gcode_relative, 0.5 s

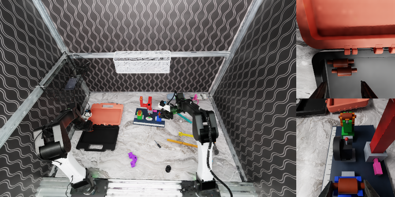R 448 -103 85, 5 83 -55, 99 -9 -5, 43. L 337 420 55, 13 -1 -99, -4 -100 0, 52. Camera -82 -44 870, 66 4 -75, 3 -100 -3

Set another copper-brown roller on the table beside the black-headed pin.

T1 G91 G1 X-0.1 Y-5.1 Z5.9 A-0.3 B0.3 C0.2 S74.4
T2 G91 G1 X0.7 Y-0.7 Z-6.8 A0.1 B-2.0 C1.0 S33.0
